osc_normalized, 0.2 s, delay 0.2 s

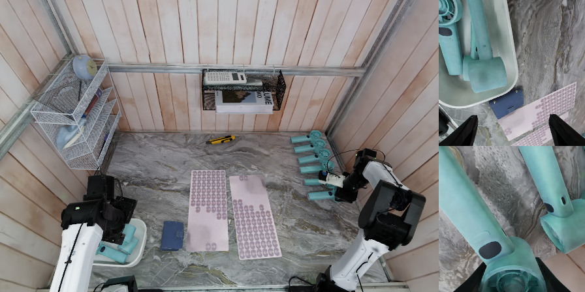R 353 -476 59, 14 0 -99, 87 -48 12, 53. L 203 319 172, 32 -4 -95, 91 -25 32, 79. Camera -93 48 896, 64 -3 -76, -2 -100 3

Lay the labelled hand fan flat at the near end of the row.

[-0.003, -0.001, -0.001, -0.002, 0.001, 0.004, 0.74, -0.003, 0.003, -0.023, 0.006, 0.016, 0.005, -0.68]
